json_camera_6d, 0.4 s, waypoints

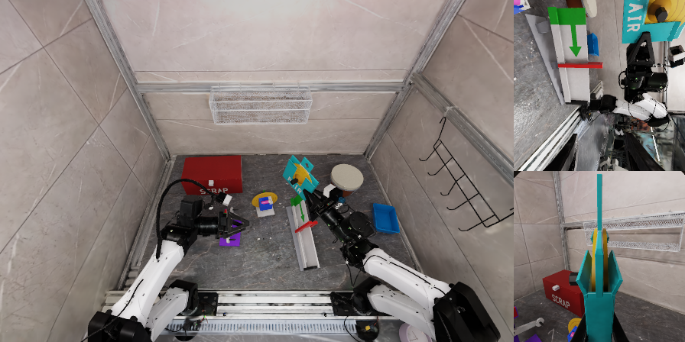R 178 70 730, -58 -72 38, 81 -43 40, 17. L -46 184 710, 96 7 28, 28 -49 -83, 45. Camera 901, 0 -64 -77
{"right": {"position": [0.178, 0.070, 0.730], "rotation": [0.126, -0.541, -0.831, 0.806, -0.434, 0.404], "gripper": 0.017}, "left": {"position": [-0.046, 0.184, 0.710], "rotation": [-0.082, -0.871, 0.485, 0.275, -0.487, -0.829], "gripper": 0.045}}

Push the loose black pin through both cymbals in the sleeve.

{"right": {"position": [0.242, 0.085, 0.779], "rotation": [0.106, -0.647, -0.755, 0.905, -0.253, 0.343], "gripper": 0.000}, "left": {"position": [-0.045, 0.182, 0.708], "rotation": [-0.075, -0.871, 0.485, 0.269, -0.486, -0.831], "gripper": 0.046}}
